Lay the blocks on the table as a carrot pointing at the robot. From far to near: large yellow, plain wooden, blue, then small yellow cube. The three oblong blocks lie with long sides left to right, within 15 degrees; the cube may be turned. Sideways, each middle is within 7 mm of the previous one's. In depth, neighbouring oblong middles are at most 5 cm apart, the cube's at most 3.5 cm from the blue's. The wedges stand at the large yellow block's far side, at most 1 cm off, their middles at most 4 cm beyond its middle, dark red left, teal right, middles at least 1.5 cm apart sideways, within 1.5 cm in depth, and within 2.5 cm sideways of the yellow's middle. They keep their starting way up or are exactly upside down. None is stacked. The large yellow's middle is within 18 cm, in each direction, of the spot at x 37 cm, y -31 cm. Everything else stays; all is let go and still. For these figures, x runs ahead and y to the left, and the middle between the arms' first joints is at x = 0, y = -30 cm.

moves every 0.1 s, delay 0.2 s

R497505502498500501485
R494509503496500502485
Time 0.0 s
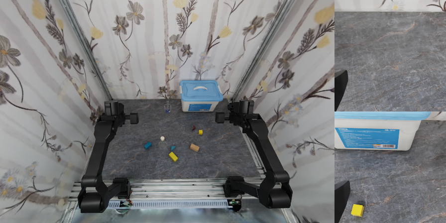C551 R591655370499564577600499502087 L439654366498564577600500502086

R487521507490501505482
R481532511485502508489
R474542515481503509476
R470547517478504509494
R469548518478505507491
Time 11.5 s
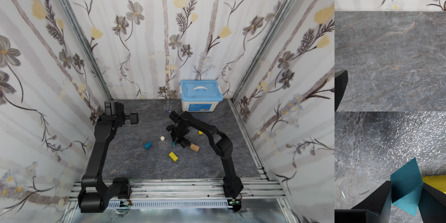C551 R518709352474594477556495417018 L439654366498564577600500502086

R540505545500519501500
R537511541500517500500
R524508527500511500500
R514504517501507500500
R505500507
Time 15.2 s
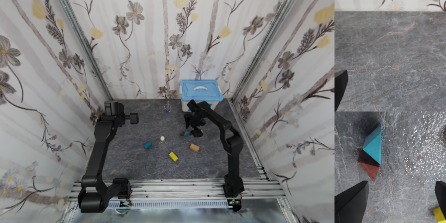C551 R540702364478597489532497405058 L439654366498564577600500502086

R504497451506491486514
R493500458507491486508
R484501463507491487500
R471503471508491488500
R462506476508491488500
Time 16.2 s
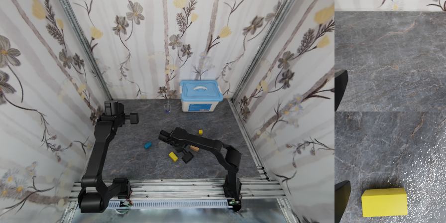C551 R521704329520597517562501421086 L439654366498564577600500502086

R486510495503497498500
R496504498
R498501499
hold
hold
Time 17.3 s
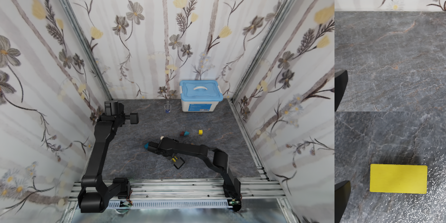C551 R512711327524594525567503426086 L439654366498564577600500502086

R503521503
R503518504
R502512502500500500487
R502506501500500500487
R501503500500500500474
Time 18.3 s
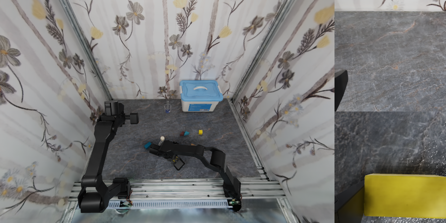C551 R514721328525593526566503425057 L439654366498564577600500502086

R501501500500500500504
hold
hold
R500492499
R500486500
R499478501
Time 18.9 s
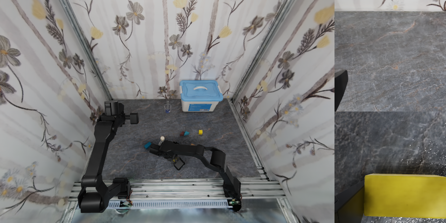C551 R514721328524593526566504425057 L439654366498564577600500502086

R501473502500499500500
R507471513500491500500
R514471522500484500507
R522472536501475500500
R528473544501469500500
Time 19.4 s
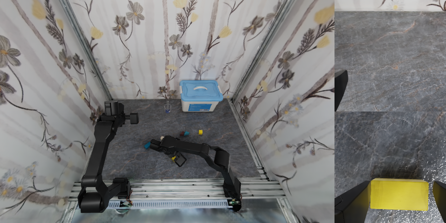C551 R515710331523594527571503430052 L439654366498564577600500502086

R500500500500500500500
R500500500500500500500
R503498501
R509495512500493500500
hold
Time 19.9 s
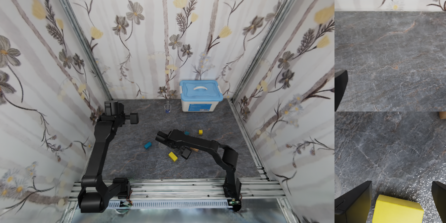C551 R521704339516594529584503445050 L439654366498564577600500502086

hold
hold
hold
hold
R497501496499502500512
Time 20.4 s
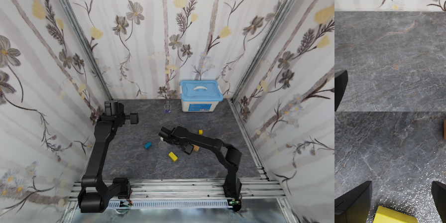C551 R522703342514594530586503449050 L439654366498564577600500502086

R495502492498504500512
R489505483496510501518
R484508475494514502510
R483514471493515500519
R483518471493515499510
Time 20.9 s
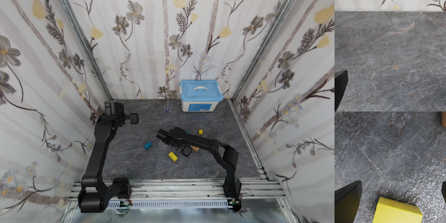C551 R519704337517595526581502442072 L439654366498564577600500502086

R487515479496511499507
R492510487498508499500
R496504494499503500500
R499501498
hold
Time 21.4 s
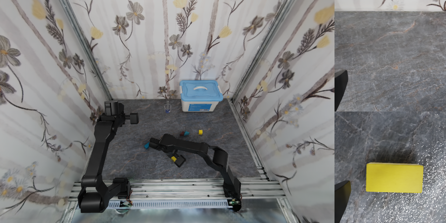C551 R512710326522596516568496427086 L439654366498564577600500502086

hold
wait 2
R500505501
R500509501500501500500
R501517501
R501521501
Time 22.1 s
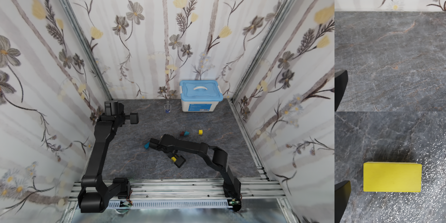C551 R513712326522596515568496427086 L439654366498564577600500502086

R503520502
R502517502
R501512501500501500487
R501507501500501500487
R500502501500501500473
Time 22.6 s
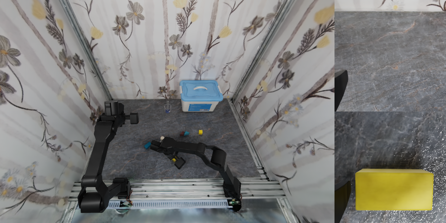C551 R514720327522596515567496426081 L439654366498564577600500502086

R500502500500500500482
R500501499500500500486
R500500500500500500494
R500501500500500500494
R500501500500500500494
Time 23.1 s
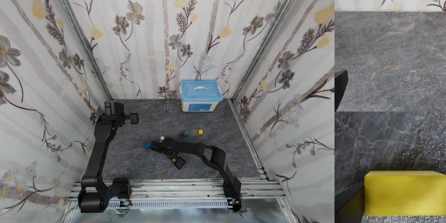C551 R514721327522596515567496426057 L439654366498564577600500502086

R500493500500500500504
R501486499
R504477504500497500500
R508472507501494500500
R524474514501486500500
R537479519500480500500
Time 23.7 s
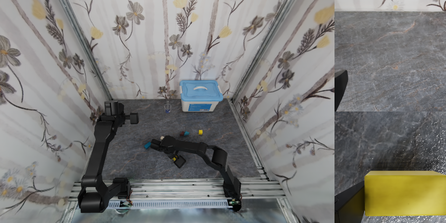C551 R514716328522596515568496427057 L439654366498564577600500502086

R545487528500473499500
R544492536501470500500
R531500546501469500500
R517505554501469500500
R506508552501473500500
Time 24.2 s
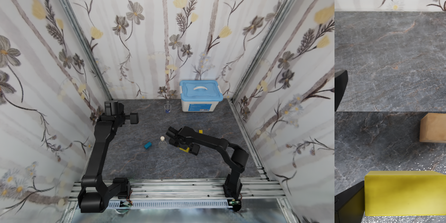C551 R533708341513597521592496461057 L439654366498564577600500502086

R501509549501477500500
R500506533501485500500
R501502520501490500500
R500500507500496500500
R500499502
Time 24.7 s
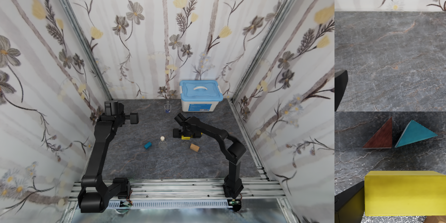C551 R535712363503597523600497499057 L439654366498564577600500502086

hold
hold
hold
R498503502
R499508504
R499513505501501500500
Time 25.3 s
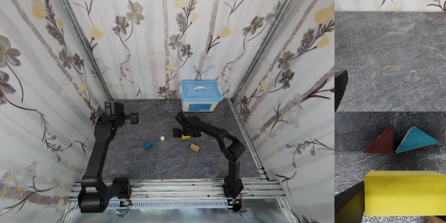C551 R535712364502597523600498501057 L439654366498564577600500502086

R499518505
R500518505
R500515504
R501510503
R500505501
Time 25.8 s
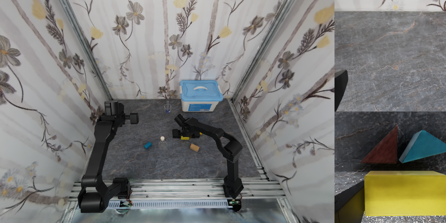C551 R535719366502597523600498500057 L439654366498564577600500502086

R500503501500500500518
R501502500500500500518
R501501500500500500512
hold
hold
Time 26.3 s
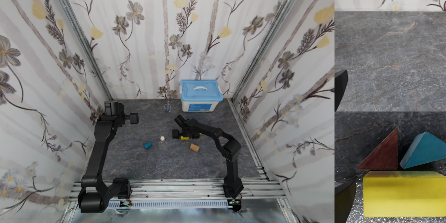C551 R535722366502597523600498500075 L439654366498564577600500502086

hold
R500493501
R500486500
R500477500
R501473499499501500500
R508477490496507502500
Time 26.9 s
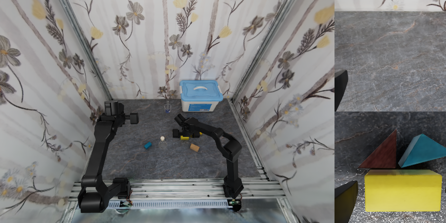C551 R535718366502597523600498500074 L439654366498564577600500502086

R514482481493512503500
R522490470490519504500
R526495464488523504500
R527504463487523503509
R525508465488522502509
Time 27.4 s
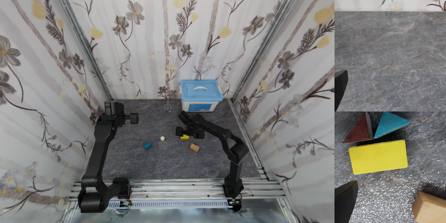C551 R541709358503599513598500481074 L439654366498564577600500502086

R517508476491515501508
R511504485495510501500
R505501493498504500500
R502501497
R500500501
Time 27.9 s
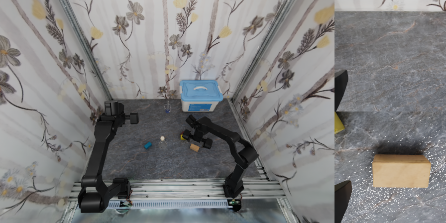C551 R551711345503600497589496454084 L439654366498564577600500502086

hold
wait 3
R500505500
R499510501500499500500
R499517500
R499521500
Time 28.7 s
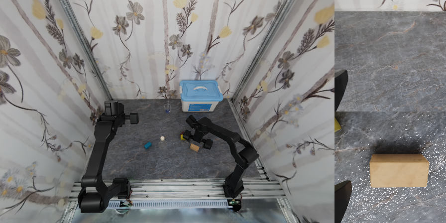C551 R551712345503600497588496453084 L439654366498564577600500502086

R500521499
R500518499
R500511500500499500489
R500507500500499500489
R500503499500500500472
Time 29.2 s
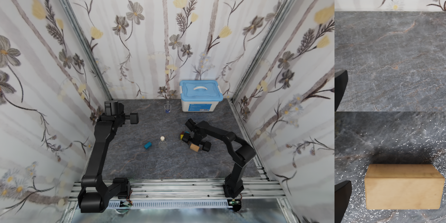C551 R551721345503600497589496454078 L439654366498564577600500502086

R500502499499500500482
R500501500500500500486
R500500500500500500494
R501501499499500500494
R500500500500500500494
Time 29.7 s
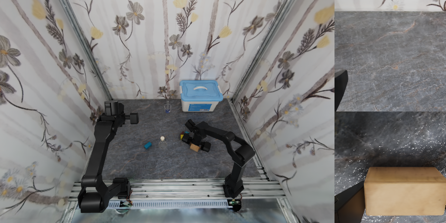C551 R551722345502600497589496455057 L439654366498564577600500502086

R500500500500500500504
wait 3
R500493500
R500486499
R495476504501496500500
R492471506500493500500
R482475513500485501500
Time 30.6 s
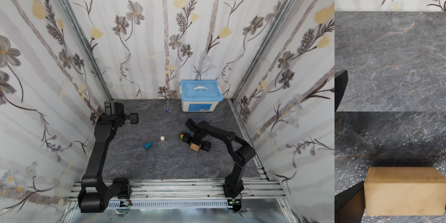C551 R551718345503600497589496455057 L439654366498564577600500502086

R475482519500478500500
R470493521501474500500
R471502520501474500500
R479505514500481500500
R485502510501488501500
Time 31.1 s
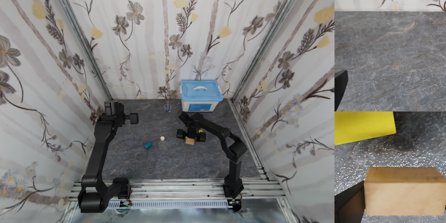C551 R540711353503600497599497486057 L439654366498564577600500502086

R494500505500495500500
R499500502
hold
hold
hold
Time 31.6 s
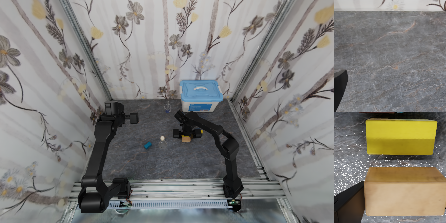C551 R535713356503600497600497501057 L439654366498564577600500502086

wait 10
R499504500
R499508501500501500500
R500514501
R500519501500502500500
R500518501
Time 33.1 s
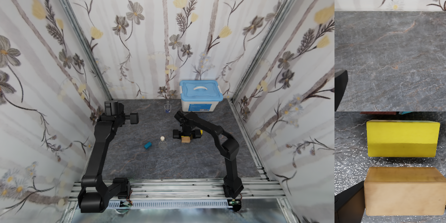C551 R535715357503600497600497501057 L439654366498564577600500502086

R500516501
R500510501
R500506501
R500502499500499500518
R501502499500500500518
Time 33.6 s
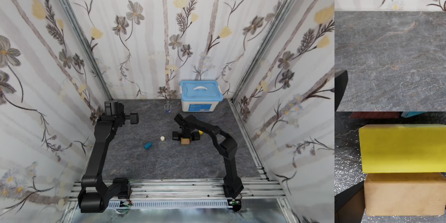C551 R535721357502600497600498499057 L439654366498564577600500502086

R501502500500500500512
hold
hold
hold
hold
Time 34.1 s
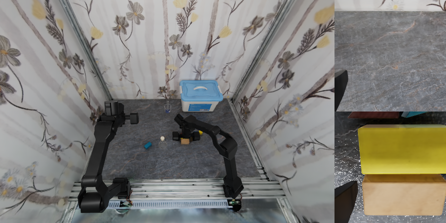C551 R535721357502600498600498499074 L439654366498564577600500502086

R500494499 L503505499498499498500
R500486500 L505510497495498496500
R501477500 L513525493489495491494
R502473500 L518538489484491487494
R514474499502500501500 L524549486478487485495
R526476499504500502500 L527554484475485485500
R542478497507500503500 L529556483475482487500
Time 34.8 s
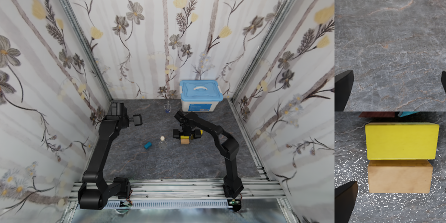C551 R536712357502600498600498499074 L445665362501576565598488512078

R551476497509500503500 L529556483475480490500
R559475497511500502500 L527555484475479494500
R562474498512500501500 L527554484476479497500
R563474497512500499500 L524548485480481500500
R560474497512500498500 L520541487483484502500
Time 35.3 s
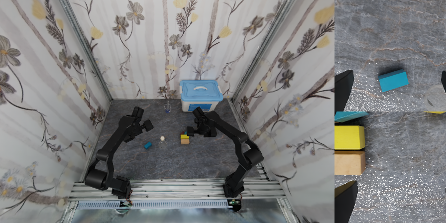C551 R558700356496599512600504499074 L459692354501596527585485550076

R553478497510500497500 L513527491489489502500
R546481497509500496500 L508516496494493502500
R531487498506500497500 L504506499497497501500
R519492499503500498500 L501502500
R507497500
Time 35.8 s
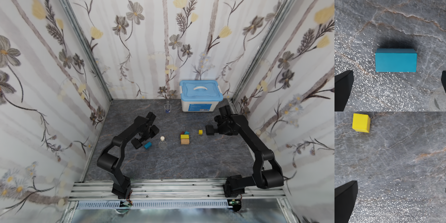C551 R586687356499595531600501501074 L467708349494600505572501569076

R502499500
hold
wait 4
L501505499
L502509499501501500500
L502517498
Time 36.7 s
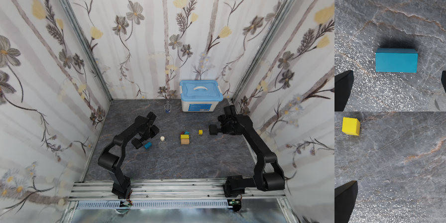C551 R588687356500595531600500500074 L466708349494600504572501569076

L502522499500502500500
L501524500
L500523500
L499519501
L499516500
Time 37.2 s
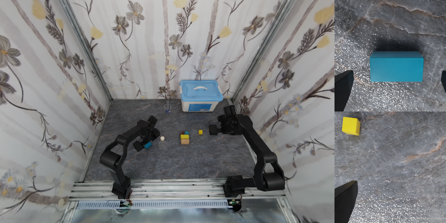C551 R588687356500595531600500500074 L467718348494600505574501568076

L499509500500500500488
L499505500500500500488
L500503500500500500472
L500502500500500500483
L499500500500499500486
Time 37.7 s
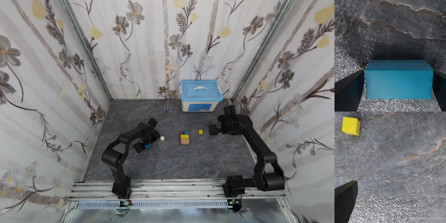C551 R588687356500595531600500500074 L467723349494600505574501568054

L499500499500499500494
L500500499500500500494
L500500499500500500494
L499501500500500500504
hold
L495492500
L490483498
L490462500500501500500
L492446499500503500500
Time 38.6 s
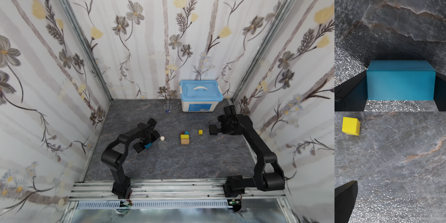C551 R588687356500595531600500500074 L466721349494600505573501568047

L507437500501506500500
L522438498500509500500
L537449500501511500500
L544461500501512500500
L548479500500513500500
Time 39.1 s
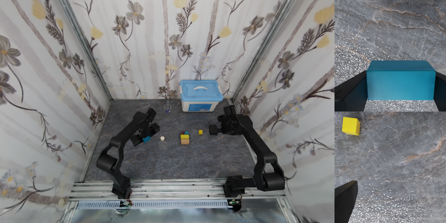C551 R588687356500595531600500500074 L469695348494600505580501560047

L547491500500514500500
L548499500500514500500
L548499500501513499500
L548499500500513499500
L548499500500513499500
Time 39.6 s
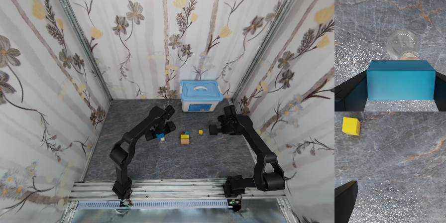C551 R588687356500595531600500500074 L492688348495600507591501541047

L547505500500514500500
L548511499501514500500
L548528499500513500500
L546540500500513499500
L540546500500511499500
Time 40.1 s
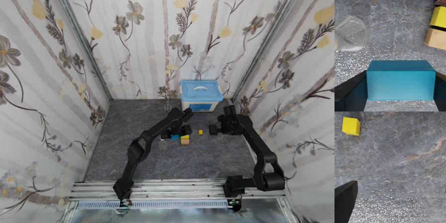C551 R588687356500595531600500500074 L515692348497600507598501519047

L535545500501510500500
L524532500501507500500
L515521500500504499500
L507508501
L503502500
